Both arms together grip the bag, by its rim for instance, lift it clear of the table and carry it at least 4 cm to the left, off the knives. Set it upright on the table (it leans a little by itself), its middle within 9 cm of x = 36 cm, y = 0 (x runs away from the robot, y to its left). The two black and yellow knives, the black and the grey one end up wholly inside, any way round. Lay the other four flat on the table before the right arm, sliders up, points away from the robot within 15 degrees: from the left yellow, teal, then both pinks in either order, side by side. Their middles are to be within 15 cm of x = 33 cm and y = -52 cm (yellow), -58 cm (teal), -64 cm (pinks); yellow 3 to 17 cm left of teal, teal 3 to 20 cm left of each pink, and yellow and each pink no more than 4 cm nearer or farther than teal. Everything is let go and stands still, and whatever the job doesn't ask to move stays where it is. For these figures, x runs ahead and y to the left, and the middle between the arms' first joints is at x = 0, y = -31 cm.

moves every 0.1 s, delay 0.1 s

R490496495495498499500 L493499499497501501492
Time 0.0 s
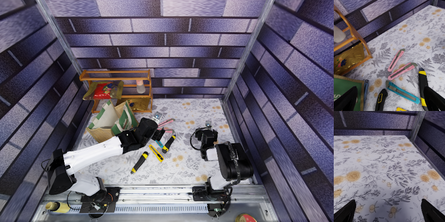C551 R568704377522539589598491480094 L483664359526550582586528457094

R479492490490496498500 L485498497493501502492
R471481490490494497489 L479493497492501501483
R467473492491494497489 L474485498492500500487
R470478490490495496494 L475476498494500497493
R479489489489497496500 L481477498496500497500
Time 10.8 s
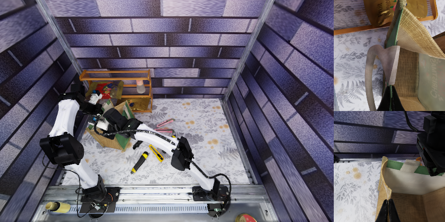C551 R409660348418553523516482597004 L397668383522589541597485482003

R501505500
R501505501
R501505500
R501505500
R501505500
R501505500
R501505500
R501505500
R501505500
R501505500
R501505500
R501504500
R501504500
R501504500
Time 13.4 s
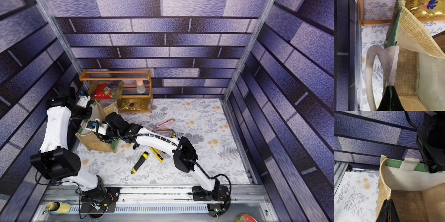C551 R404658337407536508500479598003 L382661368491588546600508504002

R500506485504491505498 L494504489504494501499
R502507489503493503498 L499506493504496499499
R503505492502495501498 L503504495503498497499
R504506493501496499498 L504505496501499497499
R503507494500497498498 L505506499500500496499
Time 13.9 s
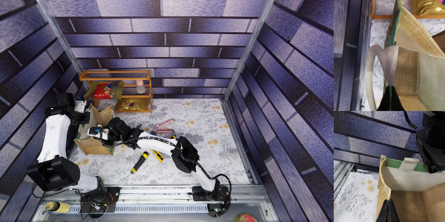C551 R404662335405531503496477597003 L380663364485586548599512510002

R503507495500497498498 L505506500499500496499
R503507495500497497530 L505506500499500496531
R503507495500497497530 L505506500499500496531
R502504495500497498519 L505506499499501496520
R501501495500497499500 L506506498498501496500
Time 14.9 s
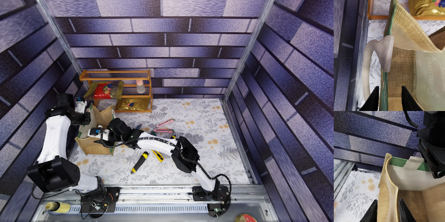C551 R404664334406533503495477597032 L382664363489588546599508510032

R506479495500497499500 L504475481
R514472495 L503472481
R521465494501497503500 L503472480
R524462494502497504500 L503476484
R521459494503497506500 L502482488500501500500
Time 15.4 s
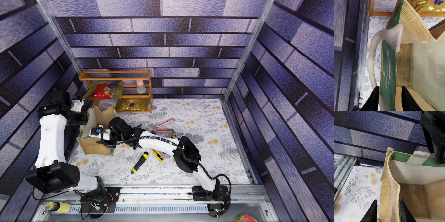C551 R410666334409542502494481598032 L383654358489588546599507510032

R516455494504496509500 L501487492
R512452494505496511500 L500489494
R510450495505496512500 L500488496501501502500
R509447495506496512500 L500489497
R509445495506496513500 L499490497
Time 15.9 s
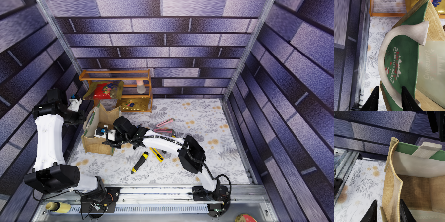C551 R415667334411545502494484598032 L384652356489588547599506511032

R509444496507496514500 L499489497502501502500
R507443496507496514500 L499491498
R504442496508496515500 L499494498
R501441497508497515500 L499494498
R501441497508497516500 L499494498
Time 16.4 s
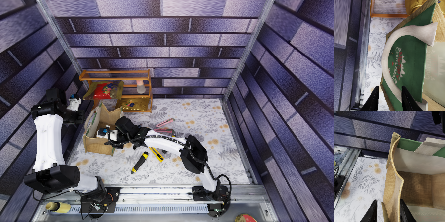C551 R417668334411546501493485599032 L384651356489587547599507511032

R500440497508497516500 L499494499
R500440498508497516500 L499495499
R499443499508497515500 L499497499
R498453500507498513500
R496468502505499510500
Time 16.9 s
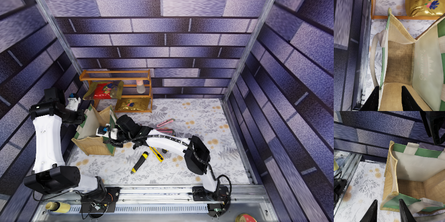C551 R418657332408539500492481598032 L383649356488587548599508510032

R496482503503500506500
R497494503502500503500
R499500503
R499503502
R499504501
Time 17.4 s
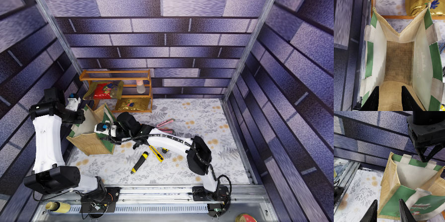C551 R417652333405532501493477597032 L383649356488587548599508510032

R499505500
R499505500
R499505500
R499505500
R499505500
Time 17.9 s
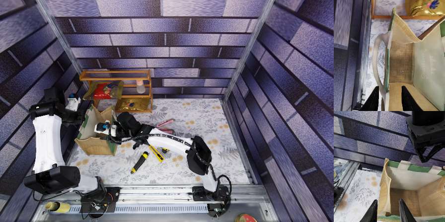C551 R417652333405532501493477597032 L383649356488587548599508510032

R499505500
R499505500
R499504500
R499504500
R499504500
R499504500
R507515502495501493500
R515525503491502488500
R525533508486504483500
R533536512483506480500
R528526509486505485500
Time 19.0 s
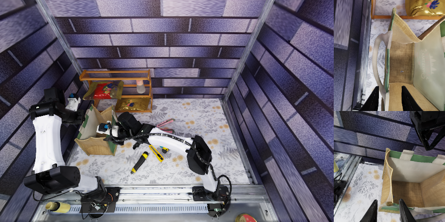C551 R421660336410544501494485599032 L383649356488587548599508510032

R530523507485506485505
R531520505485507485505
R536522508484509483505
R539521511484511483500
R540522513484512482500
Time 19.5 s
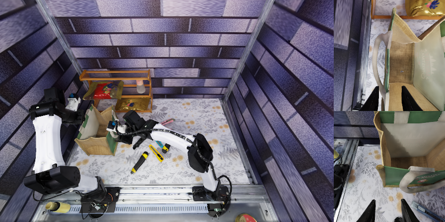C551 R432670341421562500502502600038 L383649356488587548599508510032

R541524512484513481500
R540525512485514481505
R540531512485515480505
R540536512485515479500
R540538513486516478500
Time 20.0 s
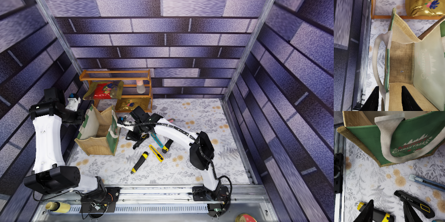C551 R446679348437578501521516596043 L383649356488587548599508510032

R541537513487517478500
R542535513488517479500
R542533513489518479506
R542533513489518479506
R541532513490518479505
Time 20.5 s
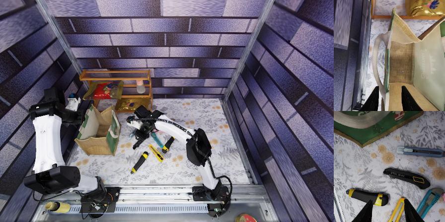C551 R458689354455589502542519589049 L383649356488587548599508510032

R542533512491519478500
R543533512492519478500
R543531512493519478500
R534523507494515484500
R531520506496514485500
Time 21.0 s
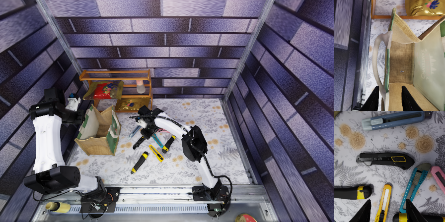C551 R470701361477597503563513576050 L383649356488587548599508510032

R529517504496513486500
R528518504496512486500
R526517503496510488500
R524515502496510489506
R520512501497509491506
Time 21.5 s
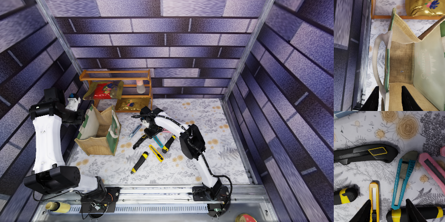C551 R476705363486599503572508569053 L383649356488587548599508510032

R518512500497508492500
R517512500496508492500
R517512500496507492500
R517512500496507492500
R517511500496507492500
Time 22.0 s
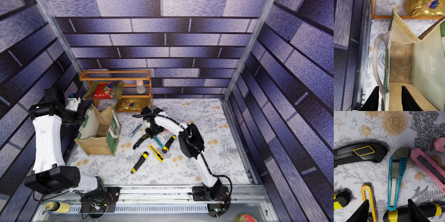C551 R478708365491600503576505564056 L383649356488587548599508510032

R515508498497506493500
R513506497497505494500
R513504496497503495500
R512504495497503495500
R512504495497502496500
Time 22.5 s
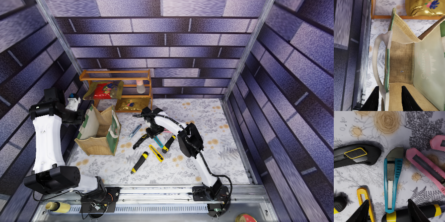C551 R479709366493600503579504562056 L383649356488587548599508510032

R512504495497502495500
R510504495497502496500
R508504496498501497500
R505504497
R503503497
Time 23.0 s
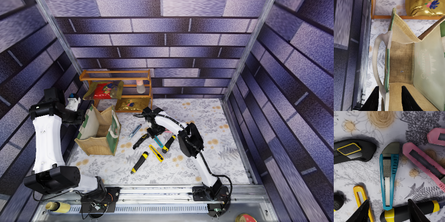C551 R482710365496600501580502560056 L383649356488587548599508510032

R501501499
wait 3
R495509498500500500500
R490520495499499499500
R490527495
R493532496498499498500
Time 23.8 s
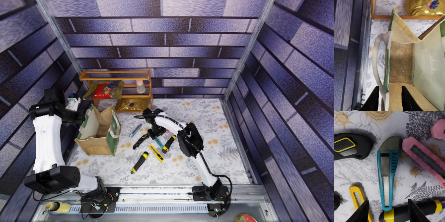C551 R482713364498600500580502560056 L383649356488587548599508510032

R495528497498499498500
R495521499498500499500
R495514499
R496510498499499500500
R496506498500499500494
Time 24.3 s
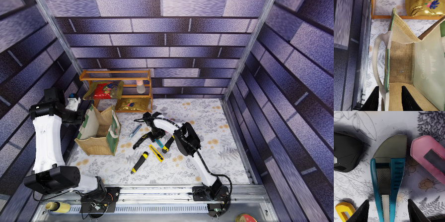C551 R482721364500600497581501559055 L383649356488587548599508510032

R496506498500499500494
R496505498
R496505498
R496505498
R496505498
R496504498499499500460
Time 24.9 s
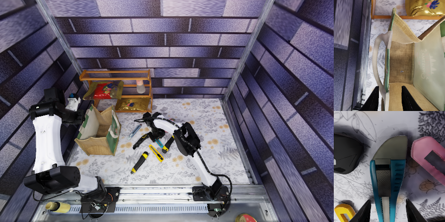C551 R482722364500600497580501559051 L383649356488587548599508510032

R497502498500499500460
R498502499500500500469
R499502500500500500474
R499502500500500500474
R499502500500500500474
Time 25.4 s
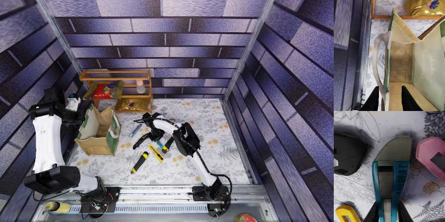C551 R481722364500600497580502560027 L383649356488587548599508510032

R502494497498500498490
R504485494497500497490
R502475497499500499490
R498465501501500501490
R497470502
R497476502
R500485499
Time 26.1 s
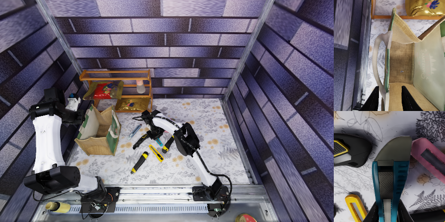C551 R481716364501600496580501560027 L383649356488587548599508510032

R500486498
R499486500
R499486501
R498487501
R498489501
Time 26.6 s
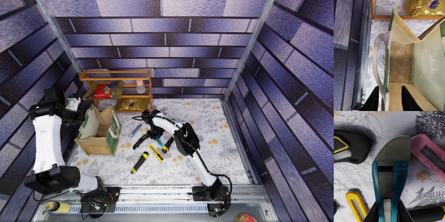C551 R481716363502600495580501560027 L383649356488587548599508510032

R498490501
R499490501
R499491502
R499494501
R499498501
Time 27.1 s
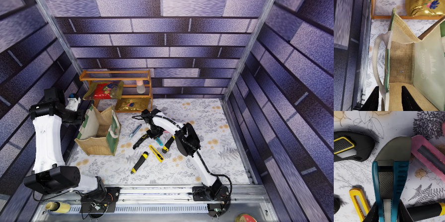C551 R481713364500600497580502560027 L383649356488587548599508510032

hold
R500502500
R500502500
R500502500
R500502500
R500502500
R500502500
R500502500
R500502500
R500502500
R500502500
R500502500
R506501502500495500490
R512500503501490501490
R524498503501483500490
R533494502501477500490
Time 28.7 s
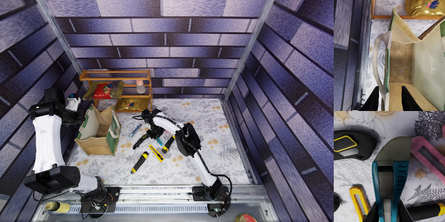C551 R483714362501600496576502565027 L383649356488587548599508510032

R539488506502473502490
R541487507502471502490
R540489506502469502490
R538493504502468501490
R538497503501468501490
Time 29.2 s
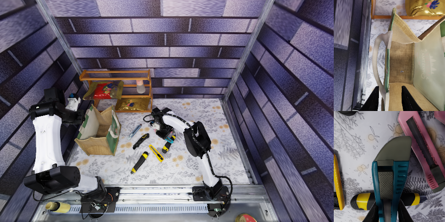C551 R498711364502600497553502585027 L383649356488587548599508510032

R538499503501468501490
R539500503501468501490
R539500502501467501490
R538500501500467501490
R538501501500467501490
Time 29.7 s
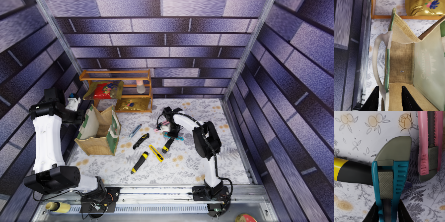C551 R515711365503600498517502599027 L383649356488587548599508510032

R538501500500467501490
R539502499500467501490
R539502498500467501490
R539502499500467501490
R537504499500471500490
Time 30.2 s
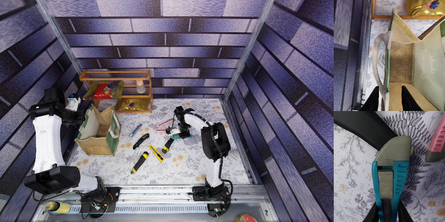C551 R529711365503600499486502599027 L383649356488587548599508510032

R536506500500474500490
R531511499500480501490
R526516499500485501490
R517520498500490501490
R509522497500493501490
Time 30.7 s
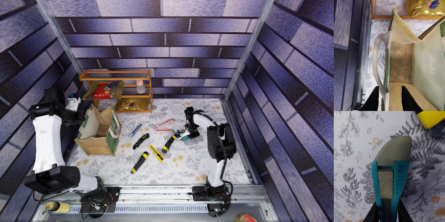C551 R541715366504600500466501594027 L383649356488587548599508510032

R505521495498495501490
R504521492496497501490
R504517492496498500514
R504515491495499500514
R504513490495499500512
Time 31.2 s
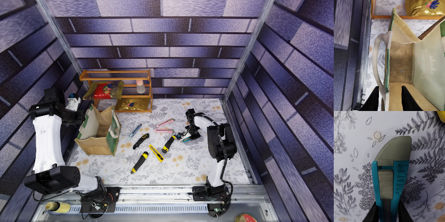C551 R541718367503600503463499593039 L383649356488587548599508510032

R504513490495499500500
R504513490494499500500
R504512490494499500500
R505501486492499500500
R504489482491499500500
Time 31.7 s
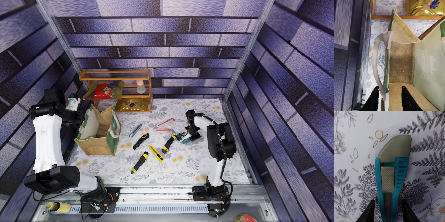C551 R542720365504600498463503593039 L383649356488587548599508510032

R501472490495500500500
R497457501501500501500
R497461505503500502500
R497471502503500502500
R499483497
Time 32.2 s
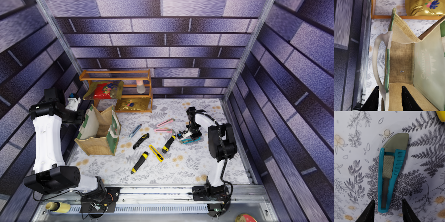C551 R542712365504600498463504593039 L383649356488587548599508510032

R499489496
R498489499
R498489500
R498490501
R498491502
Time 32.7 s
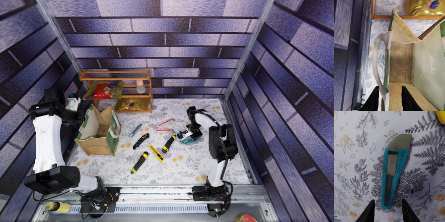C551 R543711364504600496463505593039 L383649356488587548599508510032

R498495501
R499499501
hold
hold
hold
